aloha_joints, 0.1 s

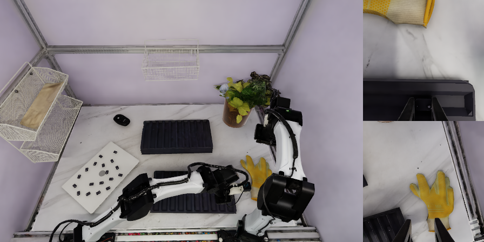R joints -19 92 94 -75 0 -1, 331 -410 213, 28 -9 -96, -30 -95 0, 27. L joints -72 143 123 -41 10 17, 162 -273 32, -1 -51 -86, -100 3 0, 17. Camera -121 -55 905, 63 -2 -77, -2 -100 0
[-1.256, 2.496, 2.152, -0.720, 0.172, 0.304, 0.18, -0.332, 1.612, 1.644, -1.301, -0.006, -0.017, 0.29]

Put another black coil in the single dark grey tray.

[-1.255, 2.496, 2.132, -0.711, 0.176, 0.303, 0.02, -0.332, 1.612, 1.644, -1.301, -0.006, -0.017, 0.29]
